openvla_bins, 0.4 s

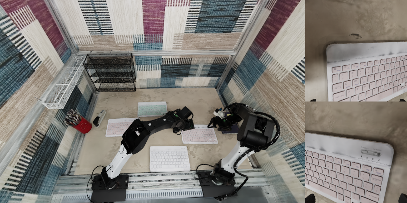R 436 187 909, -41 54 74, 91 25 32, 93. L 226 186 894, 48 40 78, 87 -31 -38, 93. Camera 884, 0 -63 -78

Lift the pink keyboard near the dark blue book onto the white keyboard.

128 127 128 128 129 128 255 128 127 128 128 128 128 255
